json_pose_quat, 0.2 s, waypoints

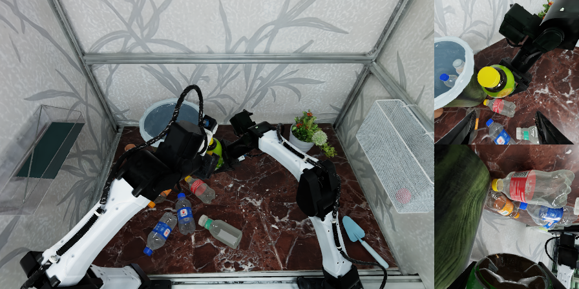R 388 69 175, -13 78 -61, -90 -34 -25, 61. L 292 90 363, 71 -33 -62, -50 -86 -10, 65. Camera -109 60 886, 64 -1 -77, -1 -100 0
{"right": {"position": [0.388, 0.069, 0.175], "rotation": [0.335, -0.768, 0.464, 0.286], "gripper": 0.061}, "left": {"position": [0.292, 0.090, 0.363], "rotation": [0.067, 0.864, -0.255, 0.429], "gripper": 0.065}}

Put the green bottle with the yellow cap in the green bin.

{"right": {"position": [0.390, 0.071, 0.172], "rotation": [0.336, -0.771, 0.461, 0.283], "gripper": 0.021}, "left": {"position": [0.298, 0.090, 0.375], "rotation": [0.062, 0.853, -0.251, 0.454], "gripper": 0.066}}
